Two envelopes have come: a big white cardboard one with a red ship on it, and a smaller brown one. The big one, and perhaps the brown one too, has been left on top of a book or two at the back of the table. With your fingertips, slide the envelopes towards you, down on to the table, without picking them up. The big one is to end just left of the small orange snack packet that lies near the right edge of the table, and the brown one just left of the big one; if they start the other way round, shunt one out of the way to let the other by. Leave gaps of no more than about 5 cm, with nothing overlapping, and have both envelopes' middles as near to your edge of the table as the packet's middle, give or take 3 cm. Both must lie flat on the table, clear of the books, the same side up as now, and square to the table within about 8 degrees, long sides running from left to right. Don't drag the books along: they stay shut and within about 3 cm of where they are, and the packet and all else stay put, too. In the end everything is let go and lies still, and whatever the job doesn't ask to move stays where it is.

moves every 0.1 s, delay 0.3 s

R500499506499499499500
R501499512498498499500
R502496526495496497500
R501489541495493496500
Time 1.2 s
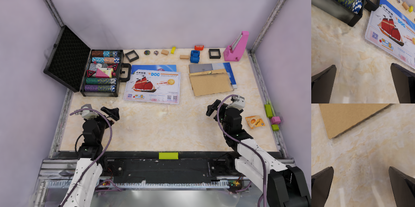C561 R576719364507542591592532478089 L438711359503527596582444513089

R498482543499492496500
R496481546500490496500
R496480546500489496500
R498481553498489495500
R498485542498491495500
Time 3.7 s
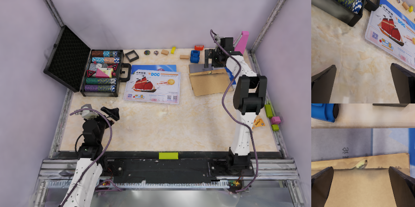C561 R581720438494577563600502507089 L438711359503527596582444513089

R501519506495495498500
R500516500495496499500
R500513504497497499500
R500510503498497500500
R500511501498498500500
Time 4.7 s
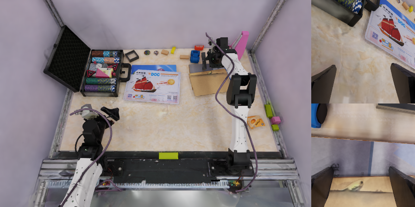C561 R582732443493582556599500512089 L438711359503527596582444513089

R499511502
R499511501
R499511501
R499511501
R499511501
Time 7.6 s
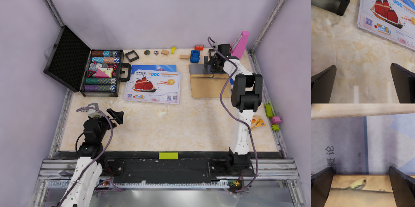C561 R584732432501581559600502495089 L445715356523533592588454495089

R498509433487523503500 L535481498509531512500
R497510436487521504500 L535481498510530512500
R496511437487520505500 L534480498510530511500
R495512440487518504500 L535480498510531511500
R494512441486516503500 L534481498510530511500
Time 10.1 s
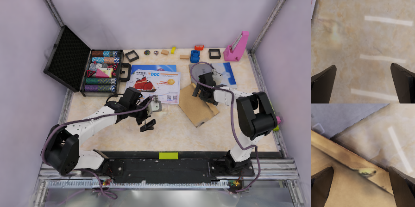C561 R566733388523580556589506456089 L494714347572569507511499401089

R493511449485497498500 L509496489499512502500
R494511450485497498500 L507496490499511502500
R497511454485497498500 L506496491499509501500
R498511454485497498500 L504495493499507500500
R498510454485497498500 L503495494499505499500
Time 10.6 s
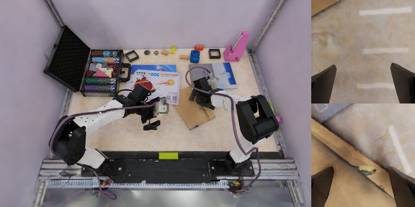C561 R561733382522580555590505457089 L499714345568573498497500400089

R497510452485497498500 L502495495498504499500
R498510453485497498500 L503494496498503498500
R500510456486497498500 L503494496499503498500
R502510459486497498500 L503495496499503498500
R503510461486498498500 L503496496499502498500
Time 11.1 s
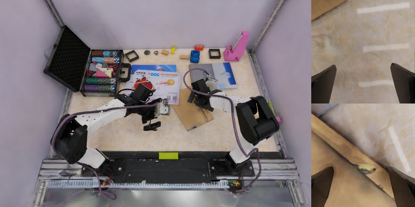C561 R559733379521581555590505457089 L499714345567574495493500400089

R503510462486498498500 L502497497
R503510462486498498500 L502498498
R504510463486498498500 L501498498
R505509466487498497500
R506509468487498497500
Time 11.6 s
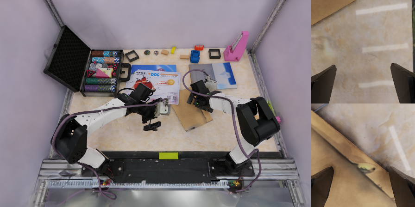C561 R558733377521581554590505458089 L499713344568573493491499400089

R508508474489498496500
R510503486493501496500
R511503488494501496500
R511503489495501496500
R511503490495501496500
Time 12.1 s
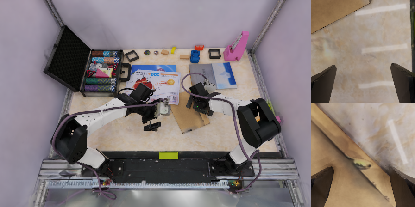C561 R556735371518585549592504460088 L500713344568573493491499400089

R511503492496501495500
R510503493496500495500
R509503494497500496500
R509503494497500496500
R509503494497500496500
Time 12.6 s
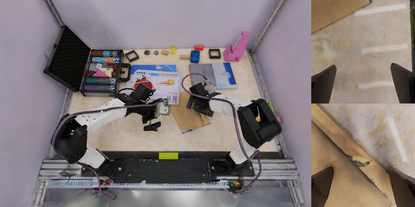C561 R556735370518586548591504459089 L500713344568573493491499400089

R509503494497500496500
R509503495497500496500
R508503495497500496500 L500502500
R508503495497500496500
R508503495497500496500
R508503495497500496500
R508503495497500496500 L499502501
R508503495497500496500
R508499495499500497500
R508496495
R509486495503500498500
R507476498508500500500
R506462502514500502500
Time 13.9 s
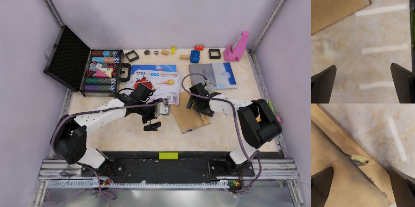C561 R557735368518587546591502460089 L500712343568573493491499400089

R502449512521501505500
R505441521527501506500 L503501502
R510437525530501506500 L506501503500499501500
R519440522529502504500 L509501505499498501500
R528447519525503501500 L518501509499496501500
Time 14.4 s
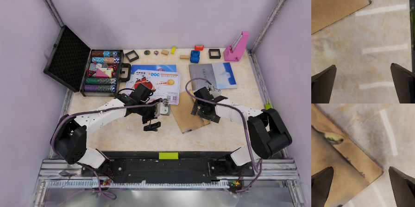C561 R562729359519588545592500461089 L500712343568573493491499400089

R534454518522503498500 L526501514500495501500
R537459515520503496500 L533498519501493501500
R526465518518502497500 L528495518502494500500
R527466518517501497500 L532494521502492500500
R529467517516500497500 L537496523502491500500
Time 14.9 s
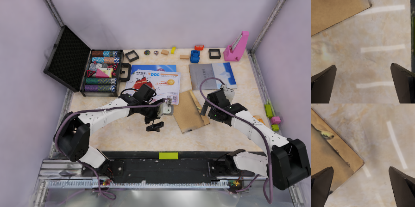C561 R575718353520581555592504461089 L506714345567574493494497400089

R536468514515500497500 L545497526502489501500
R528468518516500498500 L537497522502491500500
R527469518514498497500 L536498523502490500500
R529472517512497497500 L537497525502489500500
R537473514511498497500 L546497528503488500500
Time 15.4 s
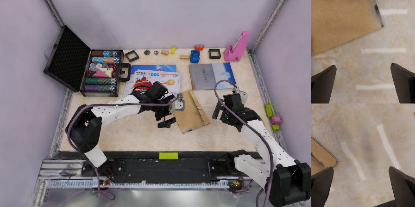C561 R587716347524581553591500459089 L518714349567574498501497400089

R531472519513499497500 L538498522503491500500
R524472522514496497500 L536500521502490501500
R521472524514495496500 L537500523502489501500
R527471524514496496500 L545500527502488501500
R526470527515498495500 L534502520501490501500
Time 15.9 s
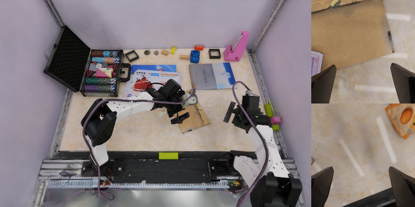C561 R597716341524585548591497459089 L530715355566575505510497401089

R519469531517497494500 L531506517500490502500
R513467535518497494500 L531507518500489503500
R512466537519498493500 L540506523501489502500
R514466537519500493500 L531507517501491503500
R515466538520501492500 L528514514500491503500
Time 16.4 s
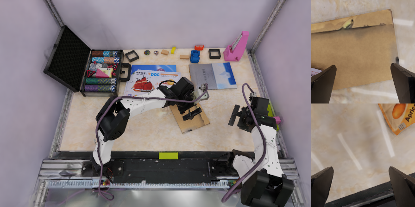C561 R600717338519588544592499462089 L546716363566574514522499402089

R515467537519501493500 L527516515500490503500
R513473533518501494500 L536517520501489501500
R511479528515501495500 L528515515501491501500
R508485522512501496500 L523521511500491502500
R506489517509501497500 L518523509500492502500
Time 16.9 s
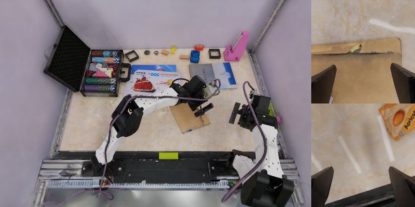C561 R601713342521584550593499463089 L558719369565574520530499405089

R505491514507501497500 L521522513501492501500
R503493510505501498500 L514517509501494501500
R503496506503501499500 L509518506501496502500
R502498503 L505516504501497502500
L506514505501497502500
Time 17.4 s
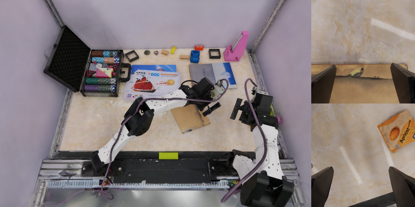C561 R603709347523579557593500462089 L566728372563574524537499407089

L505515504
R499501498 L505513504
R500502498 L504512503501499502500
R500502498 L504510503
R500502498 L504512503
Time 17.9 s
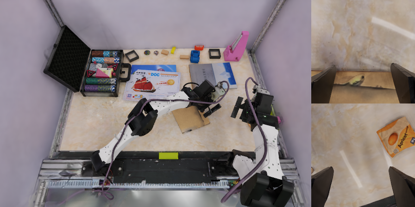C561 R604708348524577559593500462089 L566733372560576524539498408089

R499502498 L503512502
R499502498 L504511502
R499502498 L504511502
R499502498 L503510502
R499502498 L503510502
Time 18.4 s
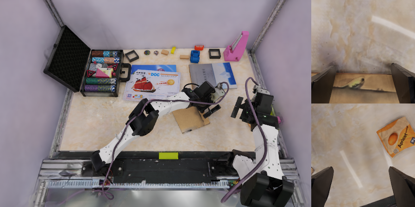C561 R604708348524577559592500462089 L567735372560576524539498408089

R499502498 L503510502
R499501498 L502510501
L501510501
L498509500
L497509499499500503500
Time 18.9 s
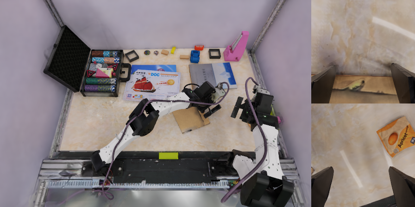C561 R603709347524578558592500462089 L568735373561575525539500408089

L496510498499500503500
L496509498498500503500
L495509497498500504500
L495509497498500503500
L494509497498500504500
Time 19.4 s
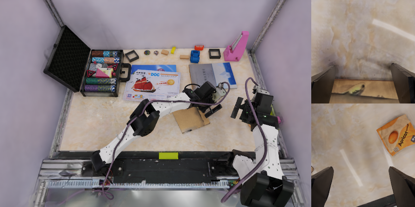C561 R603709347524578558592500462089 L569735374562574526539500408089

L494509496498500504500
L494509496498500503500
L491508495498500504500
L489508494498500504500
L483508491497500505500
L476508488496499507500
L466507484495500510500
L456506480493500514500
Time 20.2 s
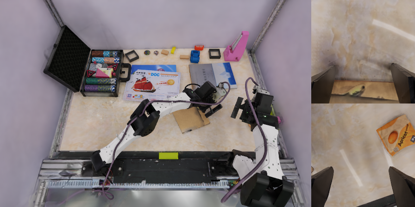C561 R603709347524578558592500462089 L569735374562574526539500408089

L446507476491501518500
L440507474490502520500
L436507473491502519500
L433507471492502517500
L433506476493498514500
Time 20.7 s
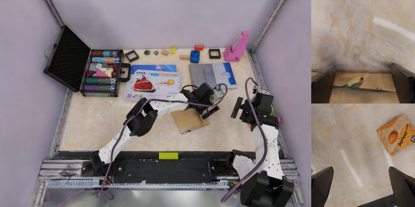C561 R603709347524578558592500462089 L562735370558578524539500408089

L434506484494495511500
L439505494495490508500
L500500500500500500500
L500500500
L508500500
